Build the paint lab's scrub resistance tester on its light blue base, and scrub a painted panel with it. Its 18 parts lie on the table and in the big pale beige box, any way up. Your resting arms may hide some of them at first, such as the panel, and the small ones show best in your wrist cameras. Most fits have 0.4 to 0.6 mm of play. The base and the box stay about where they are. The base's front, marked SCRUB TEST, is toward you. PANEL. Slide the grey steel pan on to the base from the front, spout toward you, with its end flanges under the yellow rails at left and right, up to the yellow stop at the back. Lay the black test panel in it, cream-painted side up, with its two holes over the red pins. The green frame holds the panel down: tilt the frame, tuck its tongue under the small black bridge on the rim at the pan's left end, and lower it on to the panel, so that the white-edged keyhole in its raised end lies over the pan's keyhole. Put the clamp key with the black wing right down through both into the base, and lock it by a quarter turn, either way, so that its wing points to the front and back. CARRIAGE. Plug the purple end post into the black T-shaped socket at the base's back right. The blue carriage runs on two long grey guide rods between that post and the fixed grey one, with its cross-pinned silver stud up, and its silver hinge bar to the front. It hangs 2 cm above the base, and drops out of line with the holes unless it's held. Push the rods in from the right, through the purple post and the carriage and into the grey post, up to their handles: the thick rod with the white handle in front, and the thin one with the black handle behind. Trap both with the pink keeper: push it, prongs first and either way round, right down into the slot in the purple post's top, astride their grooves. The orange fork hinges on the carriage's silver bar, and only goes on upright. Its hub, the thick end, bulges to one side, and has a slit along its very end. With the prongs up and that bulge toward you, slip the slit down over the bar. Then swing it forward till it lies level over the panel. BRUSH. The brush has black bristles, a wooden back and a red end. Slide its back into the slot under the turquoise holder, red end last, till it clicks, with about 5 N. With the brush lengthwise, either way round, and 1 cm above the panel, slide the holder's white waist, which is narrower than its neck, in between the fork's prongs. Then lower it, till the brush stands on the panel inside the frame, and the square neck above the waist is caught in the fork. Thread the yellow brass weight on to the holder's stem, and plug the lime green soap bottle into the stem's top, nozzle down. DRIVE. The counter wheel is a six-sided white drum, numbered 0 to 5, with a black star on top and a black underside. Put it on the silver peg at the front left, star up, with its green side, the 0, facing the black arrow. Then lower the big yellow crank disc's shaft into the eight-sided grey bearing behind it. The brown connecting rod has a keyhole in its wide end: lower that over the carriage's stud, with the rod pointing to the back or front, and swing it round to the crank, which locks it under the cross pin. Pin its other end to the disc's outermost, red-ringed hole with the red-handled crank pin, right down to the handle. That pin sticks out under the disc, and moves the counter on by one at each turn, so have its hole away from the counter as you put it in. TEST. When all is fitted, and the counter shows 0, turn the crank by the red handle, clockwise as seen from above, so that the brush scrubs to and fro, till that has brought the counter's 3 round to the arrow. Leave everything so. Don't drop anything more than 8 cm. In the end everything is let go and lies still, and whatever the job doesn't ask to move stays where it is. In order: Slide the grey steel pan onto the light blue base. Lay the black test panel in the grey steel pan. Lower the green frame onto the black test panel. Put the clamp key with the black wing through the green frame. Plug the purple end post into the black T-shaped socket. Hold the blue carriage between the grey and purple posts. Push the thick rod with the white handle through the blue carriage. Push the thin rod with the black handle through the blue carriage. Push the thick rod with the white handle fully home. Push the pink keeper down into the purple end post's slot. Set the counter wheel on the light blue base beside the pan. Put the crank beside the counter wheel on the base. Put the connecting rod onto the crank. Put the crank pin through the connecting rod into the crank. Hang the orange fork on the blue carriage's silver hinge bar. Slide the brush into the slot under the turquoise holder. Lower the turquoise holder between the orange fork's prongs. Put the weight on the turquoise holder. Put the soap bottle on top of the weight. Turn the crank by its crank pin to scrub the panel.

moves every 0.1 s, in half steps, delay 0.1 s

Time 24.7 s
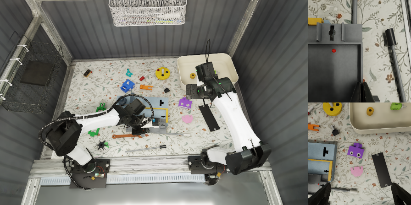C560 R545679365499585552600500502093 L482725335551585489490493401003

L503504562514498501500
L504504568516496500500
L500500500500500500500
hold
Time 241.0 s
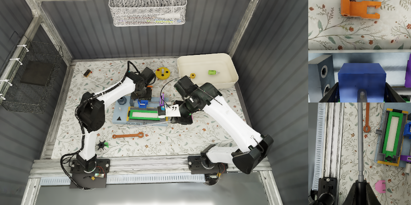C560 R513683333455589496491499600015 L473718385505596526600497491060

R586476622515490510490
R593482616519490510490
R596488612521490509490
R605512603517494507490
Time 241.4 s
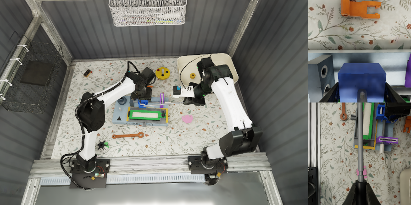C560 R529681355453588505497493600015 L473718385505596526600497491060

R610532596513496507490
R605572578501500506490
R596600569495502507490
R566606556493500508490
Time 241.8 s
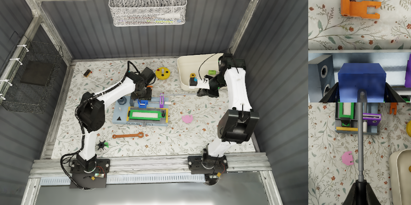C560 R548689370452587509503492600015 L473718385505596526600497491060

R545606546494498510490
R530590543500496509490
R524578541504498507490
R522574541506498506490
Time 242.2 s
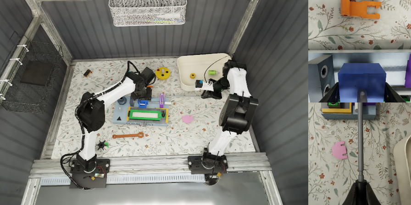C560 R557707377449586505505497600015 L473718385505596526600497491060

R524574541503500505490
R522576538499502507490
R521578532495504507490
R503558519495502507490
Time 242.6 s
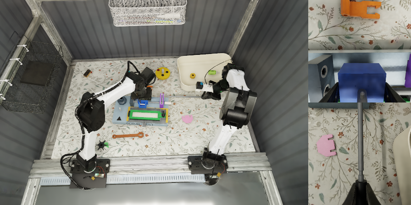C560 R560717382448585506506497600015 L473718385505596526600497491060

R484538508497500506490
R478518501497498506490
R478510498496498505490
R483506498496498505490
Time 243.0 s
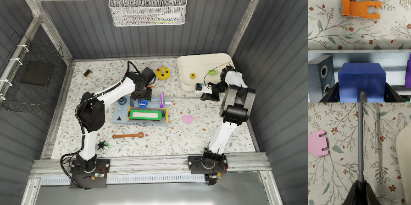C560 R559723384448585506506497600015 L473718385505596526600497491060

R488506495496500505490
R493506495494502506490
R494504494494502506490
R493502495494502506490
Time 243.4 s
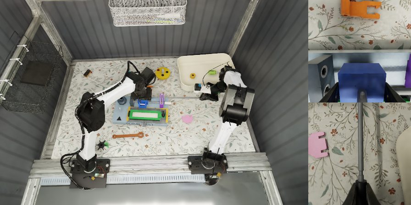C560 R559723384448585506506497600015 L473718385505596526600497491060

R493502495494500506490
R494502494496500505490
R494504494495500503490
R497504495
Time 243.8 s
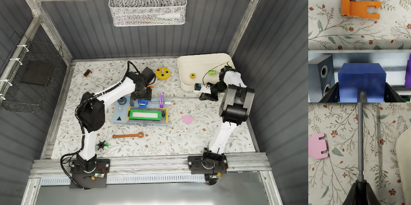C560 R558723384447584506506497600015 L473718385505596526600497491060

R498502496
hold
hold
R501496502
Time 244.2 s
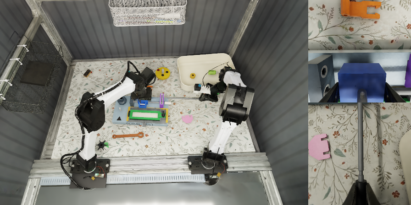C560 R558724383446584503506500600015 L473718385505596526600497491060

R502496504
R502496504
R502496504
hold
hold
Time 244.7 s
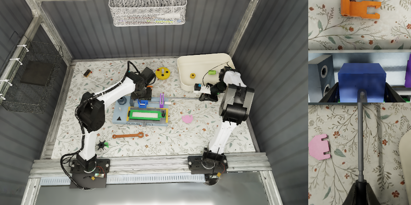C560 R558723383446584504506500600015 L473718385505596526600497491060

hold
R496498500501502502490
R491496500
R484496500
R479496500
R479498500
R487498500
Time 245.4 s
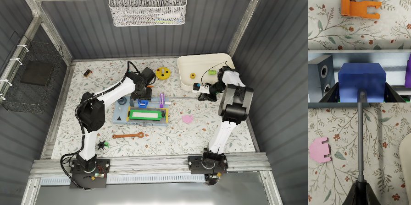C560 R555723383445584502506501600015 L473718385505596526600497491060

R493498499
R497496499
R499498498
R498496496
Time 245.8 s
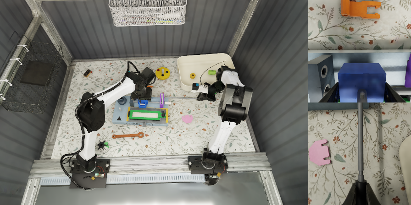C560 R555724383445584503507501600015 L473718385505596526600497491060

R499496498
R499494503
R500494504
hold
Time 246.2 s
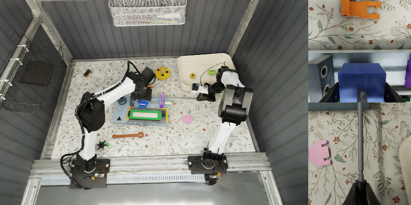C560 R554723383445584504507500600015 L473718385505596526600497491060

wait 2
R495500498
R488500499
R488500499
R486500499
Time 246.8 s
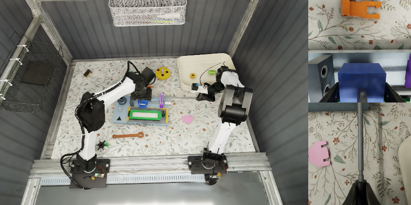C560 R554723383445584504507499600015 L473718385505596526600497491060

R484500500
R487500500
R485498501
R485498501
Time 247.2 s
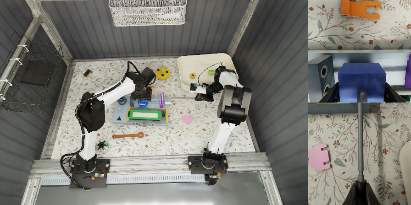C560 R551723383446584504507500600015 L473718385505596526600497491060

R488498499
R491498500
R496498500
hold
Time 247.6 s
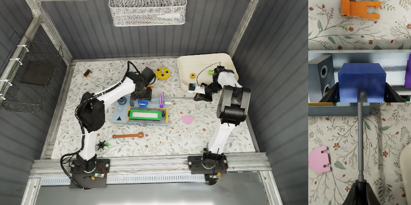C560 R550723383446584504507500600015 L473718385505596526600497491060

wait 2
R492498502500500500507
R488498502
R485498501
R485498501
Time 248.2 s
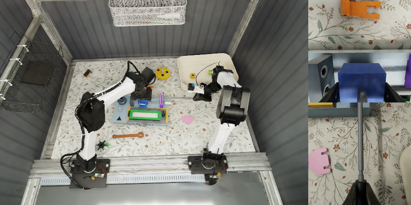C560 R549723383446584504507500600016 L473718385505596526600497491060

R483500502
R485500501
R483500502
R483500502
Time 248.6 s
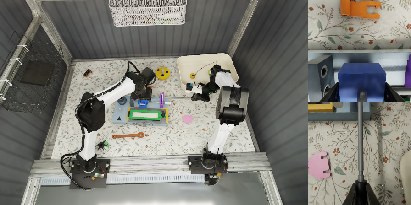C560 R546723384446584504507500600016 L473718385505596526600497491060

R485500501
R485500501
R485500501
R485500501
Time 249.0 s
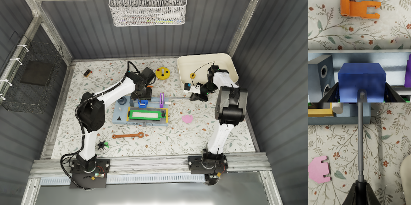C560 R544723384446584504507500600016 L473718385505596526600497491060

R483500502
R483500502
R485500501
R485500501
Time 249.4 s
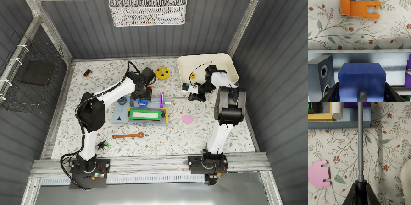C560 R541723384446584504507500600016 L473718385505596526600497491060

R485500501
R486500503
R483500502
R483500502
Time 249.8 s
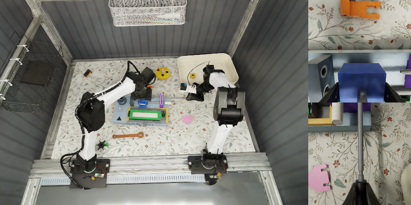C560 R539723384446584504507500600016 L473718385505596526600497491060

R486500503
R485500501
R483500502
R485500501
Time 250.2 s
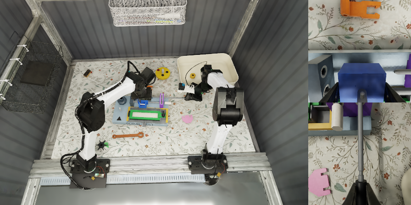C560 R536723384446584504507500600016 L473718385505596526600497491060

R483500502
R483500502
R486500503
R486500503
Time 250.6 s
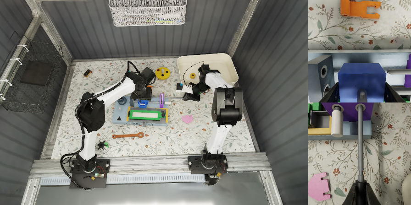C560 R533723384446584504507500600016 L473718385505596526600497491060

R483500502
R484500504
R483500502
R483500502
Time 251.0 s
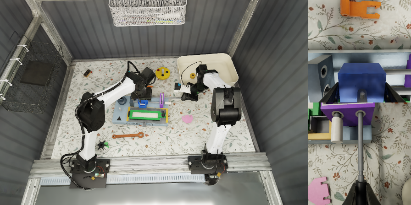C560 R531723384446584504507500600016 L473718385505596526600497491060

R486500503
R486500503
R483500502
R481500503
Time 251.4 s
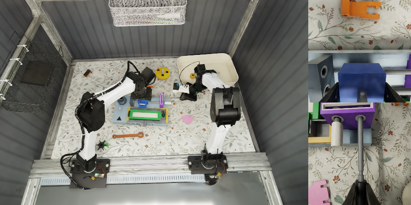C560 R529723385446584504507500600016 L473718385505596526600497491060

R479500502
R479500502
R481500503
R480500504
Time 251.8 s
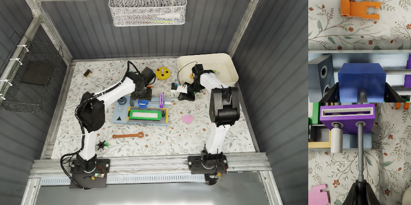C560 R527723385446584504507500600016 L473718385505596526600497491060

R475500504
R475500504
R471502504
R466502504
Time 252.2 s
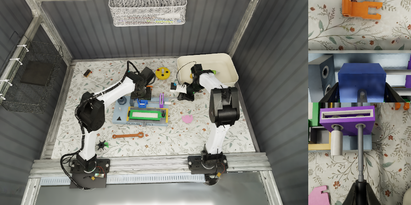C560 R525723385447584504508500600016 L472718385505597526600497491060

R471502504
R477502503502500504500
R477502503
R475502504
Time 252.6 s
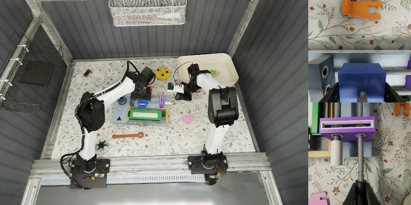C560 R522723385446584505508499600016 L472718385505597525600497491060

R477500503
R477500503
R479500502
R477500503500498504500
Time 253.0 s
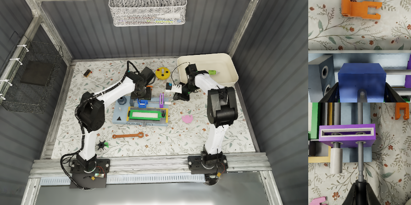C560 R519723385446584505508499600016 L472718385506597525600497491060

R475500504
R472500503
R469500505501498506500
R464500505499498507500
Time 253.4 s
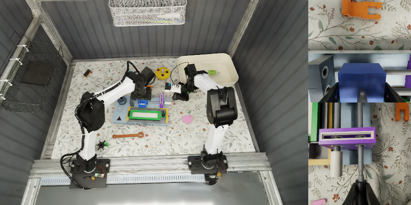C560 R518723385446584505508499600016 L472718385505597526600497491060

R463500504499498507500
R459500504499498507500
R454500502499498507500
R452500503500498509500
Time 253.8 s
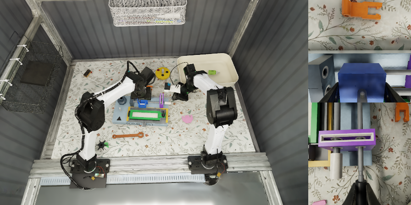C560 R518723385447584505509499600015 L472718385505597526600497491060

R500500500500500500500
R500500500
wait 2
R499500503 L501500497
R502498504 L502500495
R502498504 L502500495
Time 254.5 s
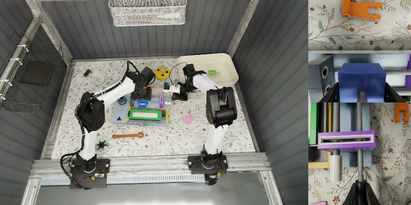C560 R517723385447585506509499600015 L472718385505596526600497491060

R502498504 L502500495
R502498504
R502498504
R502498504
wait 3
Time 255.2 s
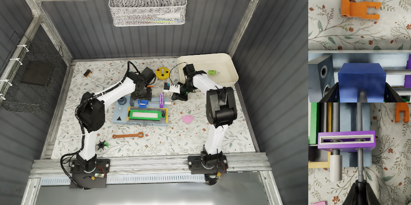C560 R517723385447585506509499600015 L473718385505596526600497491060

hold
L495500498
L495498498
L495498498
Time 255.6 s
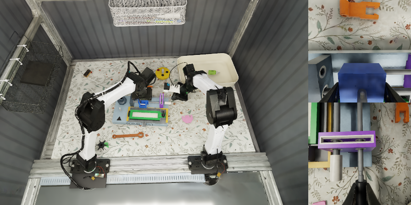C560 R517723385447585506508499600015 L473718385506596526600497491060

L495498498
L495498498
L495498498
L495498498
L495498498
L496498500
L496498497
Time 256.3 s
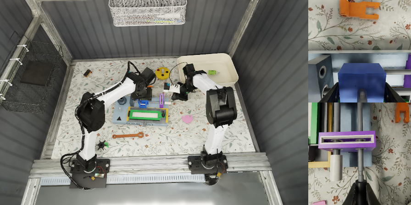C560 R517723385447585505508499600015 L473718385506596526600497491060

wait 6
R492500502
R486500503
R486500503
R482500505501502502500
R477500503500502504500
R475500504
R471500504
R466500504
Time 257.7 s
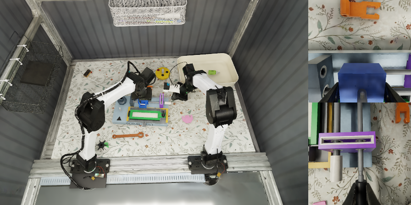C560 R517723385447585505508499600015 L473718385505596526600497491060

R466500504501502506500
R462500505501502506500
R460498506501502506500 L504500500
R460498506501502506500 L507500501
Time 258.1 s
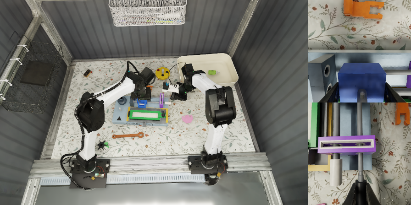C560 R515723386447584505508499600015 L471717385504596526600498492060

R455498506502502508500 L509500500
R451498506502500508500 L509500500
R451498506502500508500 L509500500
R446498506503500510500 L509500500
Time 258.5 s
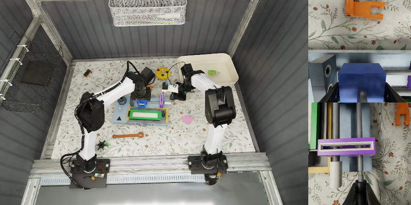C560 R515723386447584505509500600015 L471717385504596526600498492060

R500500500500500500500 L509500500
R500500500 L509500500
L509500500
L507500501
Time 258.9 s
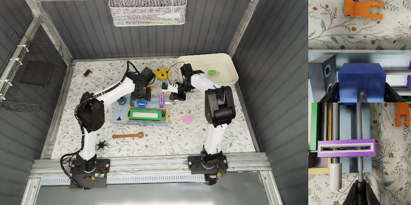C560 R514723386447584505509500600015 L471717384504596526600498492060

L507500501
L507500501
R499500503 L507500501501504497500
R501498502 L506500499
L506502499
L506502499
L506502499
L504502500
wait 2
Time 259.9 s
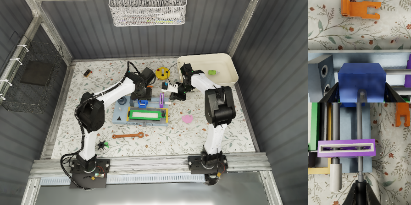C560 R514723386447584505508500600015 L473717384505596526600497491060

hold
R494500501
R488500502
R488500502501500502500
R480500501
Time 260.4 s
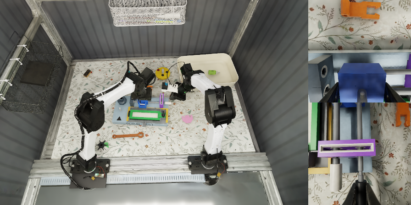C560 R514723386447584504508500600015 L473718384506596527599497490060

R476500502500500504500
R474500502
R468498504
R462498505501500506500
